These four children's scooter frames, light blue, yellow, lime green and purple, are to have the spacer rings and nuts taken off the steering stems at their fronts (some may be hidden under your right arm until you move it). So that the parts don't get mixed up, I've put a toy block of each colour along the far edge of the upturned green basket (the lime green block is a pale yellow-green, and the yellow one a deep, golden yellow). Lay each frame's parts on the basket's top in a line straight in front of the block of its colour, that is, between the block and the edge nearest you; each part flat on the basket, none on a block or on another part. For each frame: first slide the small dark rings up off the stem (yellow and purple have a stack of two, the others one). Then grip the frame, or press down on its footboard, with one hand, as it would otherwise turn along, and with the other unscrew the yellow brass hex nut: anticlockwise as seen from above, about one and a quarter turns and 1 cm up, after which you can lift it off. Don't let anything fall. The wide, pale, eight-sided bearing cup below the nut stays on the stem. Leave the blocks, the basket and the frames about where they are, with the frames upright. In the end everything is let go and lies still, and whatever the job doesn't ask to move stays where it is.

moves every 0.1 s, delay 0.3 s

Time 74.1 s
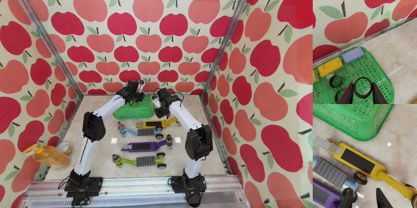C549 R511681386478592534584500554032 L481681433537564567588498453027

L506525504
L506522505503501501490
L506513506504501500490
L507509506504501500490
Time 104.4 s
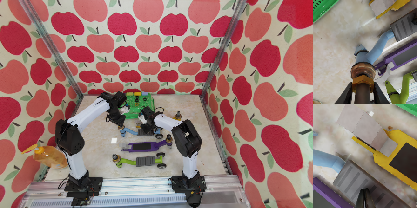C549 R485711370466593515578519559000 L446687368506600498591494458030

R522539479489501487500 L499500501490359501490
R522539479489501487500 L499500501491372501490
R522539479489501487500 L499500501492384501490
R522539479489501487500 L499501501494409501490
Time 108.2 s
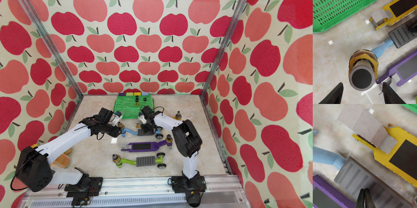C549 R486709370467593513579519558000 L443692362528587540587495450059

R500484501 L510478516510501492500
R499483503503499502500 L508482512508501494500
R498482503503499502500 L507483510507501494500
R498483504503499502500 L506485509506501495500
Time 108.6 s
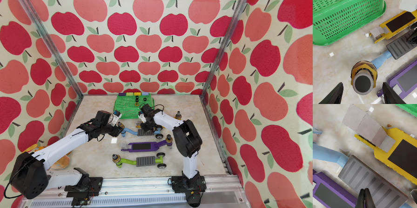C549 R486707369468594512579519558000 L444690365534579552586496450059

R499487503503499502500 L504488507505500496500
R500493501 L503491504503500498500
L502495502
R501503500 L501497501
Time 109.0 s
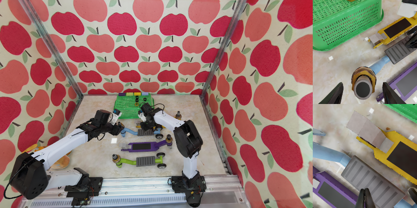C549 R486703370467594513579519559000 L445687367537575555586495449059

R501503500 L501498501
R501503500 L501498501
R501503500 L501498501
R501503500 L501498500
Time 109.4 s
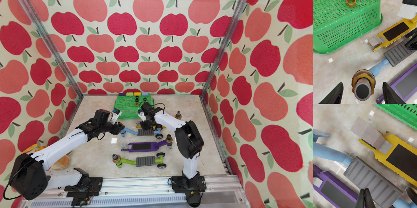C549 R485702370466593514578519560000 L446686368538574556586495449059

R501503500
R501503500
R501503500 L499502499
R500503499 L499502499
R500503499 L498502500
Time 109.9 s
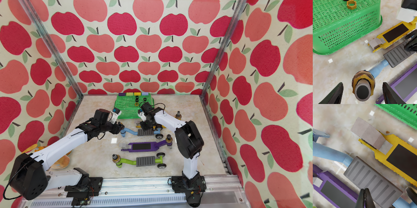C549 R485702370466593514578519560000 L446685368538573557586494449059

R500503499 L498502500
R501503500
R501503500
R500503500
R500503499
R500502500
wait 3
L501500500500501500460
L500500500500500500460
L500500500500500500479
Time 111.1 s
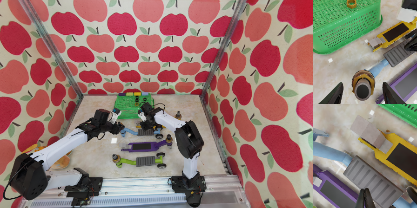C549 R486702370466593514578519560000 L446685368538573556586494449059

L500500500501500500489
L500500500500500500489
L500500500500500500489
hold
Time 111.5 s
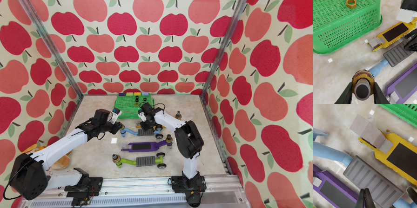C549 R486702370467593514578519560000 L446685368538574556586494449030

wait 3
L500496500
L500492500
L499490500
L499490500
L500492500
L500493500
L500494500
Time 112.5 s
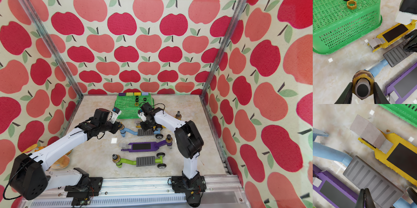C549 R486703370467593514578519560000 L446684368538574556586494450030

L500495501
L500495501
L500495501
L500495500
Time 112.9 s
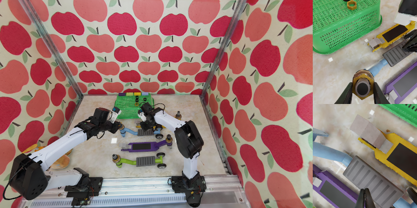C549 R486703370467593514578519560000 L446683368537574556586494450030

L500496501
L500496500
L500497500
L500497500
L500497500
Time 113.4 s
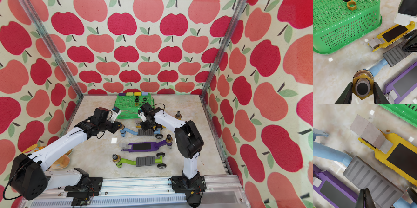C549 R485702370466593514578519560000 L446683368537574556586494450030

L500498500
hold
hold
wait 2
R500485499 L499492501
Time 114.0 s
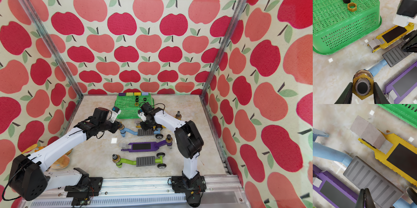C549 R485702370466593514578519560000 L446682368538574556586494450030

R500470498 L499484501
R501465488 L498475501
R504469475 L498472500
R508481452498501500500 L500470503
R507485437500500501500 L502473504
R509492420501501502500 L510487514497501502490
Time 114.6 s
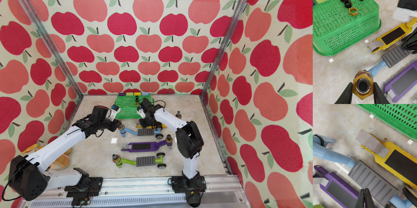C549 R484695371465592516578519560000 L446677369538573557586495450030

R506493417503502503500 L518502525495501503490
R505494420503504504500 L529516537494501504490
R505494426504505505500 L535518546494500505490
R506497441504507504500 L542515553497500504490
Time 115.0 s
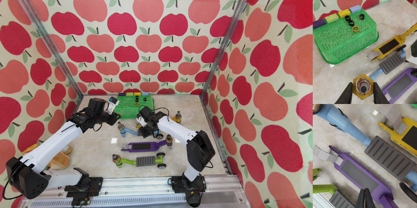C549 R486692350463592513575521562000 L448664373539569561586496450030

R507499451503508503500 L544513557498500503490
R507501475503509502500 L543519557498499503490
R507502492502508501500 L542525557498498503490
R507503504502508500500 L540532552497498503490
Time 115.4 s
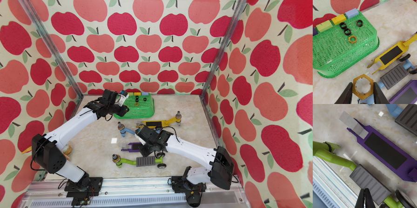C549 R486690324458590513572524565000 L459667389538573557585497448030

R506502505503505499500 L538537549496498504490
R506502504503504499500 L533538541495499504490
R506502503503503499500 L528538535495499504490
R505502502502503500500 L520538523495499504490
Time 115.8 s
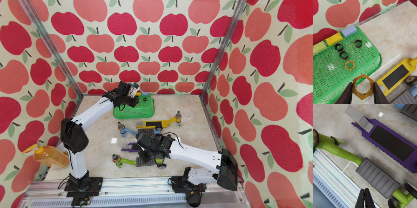C549 R486689319457589515574525562000 L473670409537572558585499447030

R503500501 L516537516495499504490
L511542508494499503490
L509545506495499503490
L506547502495499502490
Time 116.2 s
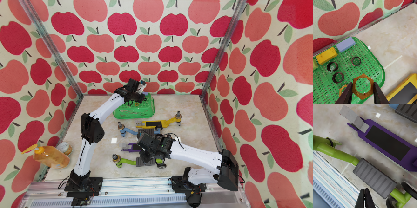C549 R488690320459589518576523560000 L481677423536573559585500447030

L505546501496499502490
L505544500496499502490
L505536500
L506529501
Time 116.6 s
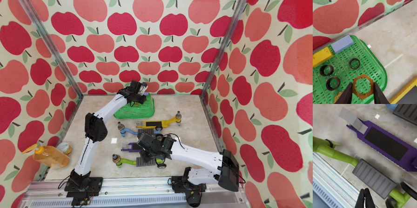C549 R488690320459589519577523560000 L483683424535574557585501447030

L506529501
L505525500
L505523499
L504524498
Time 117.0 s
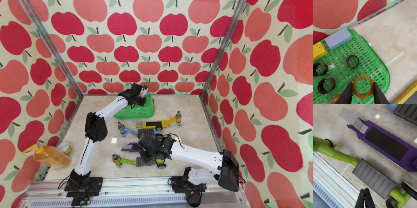C549 R488690320459589519577523560000 L483689424534575556585501447030

L504524498497499501490
L504524498497499501490
L504523498497499501490
L503521498497499501490
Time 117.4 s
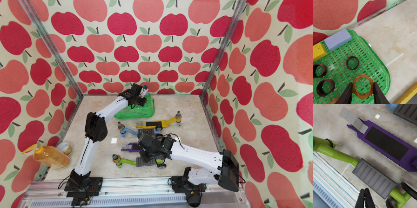C549 R488690320459589519577523560000 L483689425534575557585501447030

L502516499
L500511500
L499504501
hold
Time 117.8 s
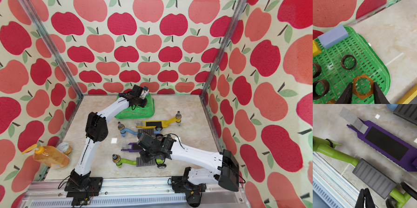C549 R488690320459589519577523560000 L484693424534576556585500448030

hold
hold
L499499500500500500506
hold
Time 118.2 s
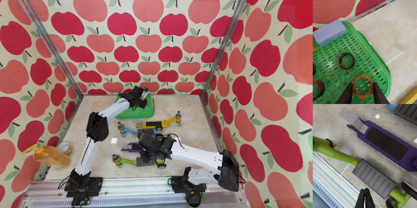C549 R488690320459589519577523560000 L484695424533576555586500448030

hold
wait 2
L500499500500500500516
L500499500500500500516
L500499500500500500511
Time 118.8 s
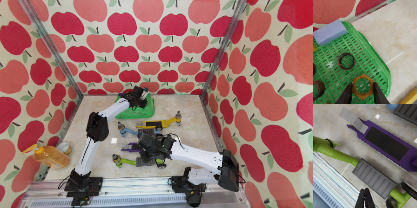C549 R488690320459589519577523560000 L484695424533576555586500448030

hold
hold
hold
L500484499
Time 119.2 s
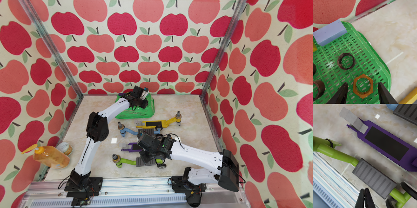C549 R488690320459589519577523560000 L484695424533576555586500448045

L499469498
L498462493500501500500
L494468486499502501500
L487484469496505503500
L483482458497508502500
L479470444500512500500
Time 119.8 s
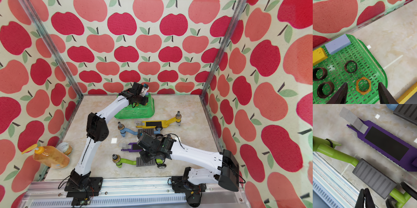C549 R488690320459589519577523560000 L485686425535574558586500448046

L482456440504516497500
L482451433506519495500
L481454429506521495500
L479461422505523496506
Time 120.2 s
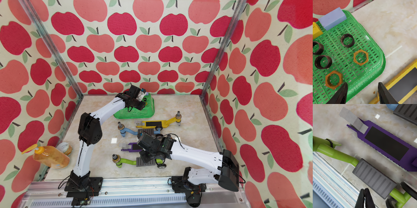C549 R488690320459589519577523560000 L478688411533581549583500444046

L478466418504524496506
L477471415503524497505
L475477411501525498500
L473485408500525499500
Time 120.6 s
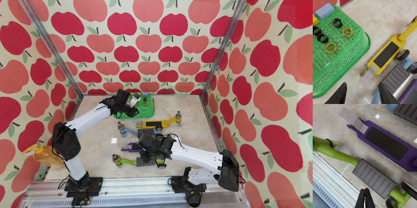C549 R488690320459589519577523560000 L470676388544578545572499431050

L472493405498525500500
L471500403497525501500
L471502402497526501500
L473505406496525501505
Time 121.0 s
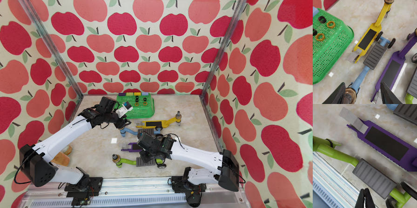C549 R488690320459589519577523560000 L462668363554575538557501418053

L474507411495524501505
L480515428495519502500
L484523441494515502500
L489530457494511502500
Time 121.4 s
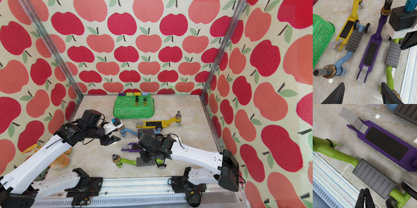C549 R488690320459589519577523560000 L453665336562574528539503408056

L492531467495507502500
L496521478496505501500
L499510486497504500500
L499502493
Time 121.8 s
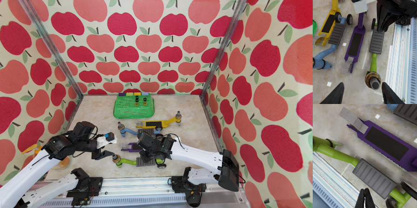C549 R488690320459589519577523560000 L448671321564575519527501404057

L500502494
L500502494
L500502494
L500502494
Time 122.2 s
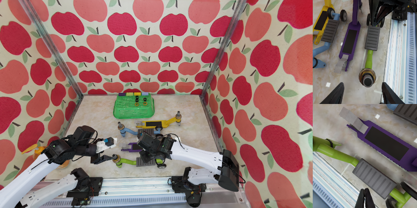C549 R488690320459589519577523560000 L448674318564575517524501403057

L500502494
L499502495
L499501496
L499501498
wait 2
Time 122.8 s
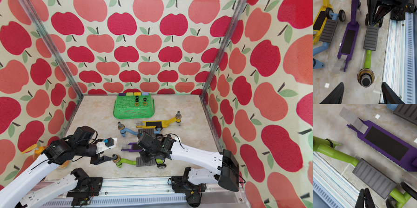C549 R488690320459589519577523560000 L448674317565575515524500403057

hold
hold
hold
L502508500
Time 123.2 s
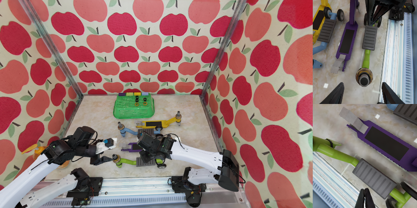C549 R488690320459589519577523560000 L448674316565575514523499403057

L503516499
L504521500501501500500
L506518503503500498500
L507512506504499498500
L506508508504499497500
L506503509504498497500
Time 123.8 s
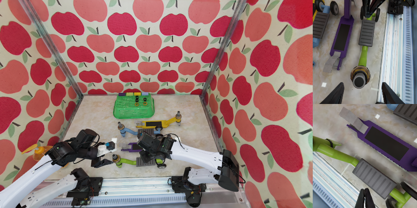C549 R488690320459589519577523560000 L448681314563577510521496402057

L505501509504497498500
L504498508504498498500
L503496508504497498500
L502497507503497498500
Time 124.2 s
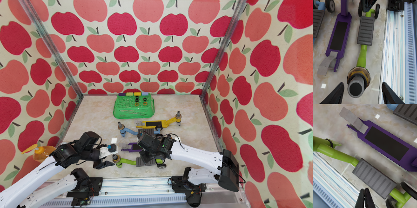C549 R488690320459589519577523560000 L448686314564576510519496402057

L502497507503497499500
L502497507502497499500
L502497506502498499489
L501498504501499499489
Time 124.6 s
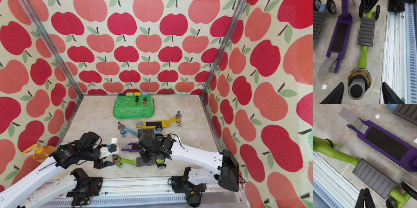C549 R488690320459589519577523560000 L449686314565576511519498402057

L501499503501499500494
hold
hold
hold
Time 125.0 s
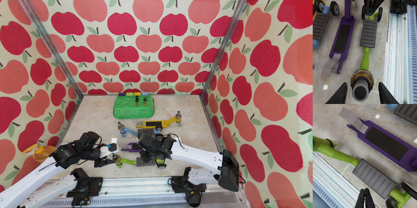C549 R488690320459589519577523560000 L449685315565575513521499402047

L500500499500500500472
L500499499500501500472
L500499499500501500485
L500499499500500500492
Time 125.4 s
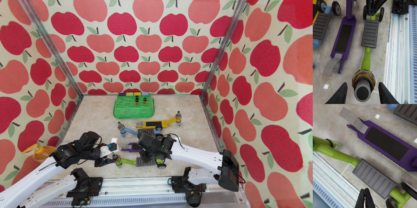C549 R488690320459589519577523560000 L449685316565575514522500402040

L500499499500500500492
L500499499500500500492
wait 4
L499491500
L498483500
L498475500
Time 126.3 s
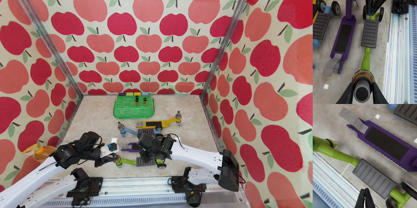C549 R488690320459589519577523560000 L449685316565575514522500402027

L498474499
L497474498
L496473498
L496472508498499501490
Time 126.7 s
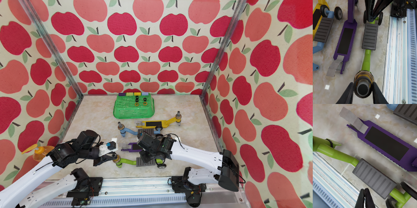C549 R488690320459589519577523560000 L449679316565574515522501402027

L496472517498496501490
L498483540497491502490
L501491558497487502490
L503497574498483501490
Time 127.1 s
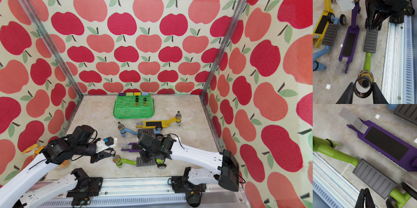C549 R488690320459589519577523560000 L449669318565574517524501403027

L506495584500482500490
L506490591503480499490
L505486595506478499490
L504489596506476499490
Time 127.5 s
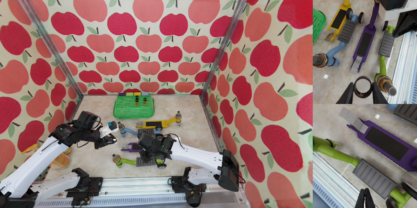C549 R488690320459589519577523560000 L448668336558579521540495408027

L502494597504475500490
L500501597503474500490
L499505598503474501490
L498512595503474501490
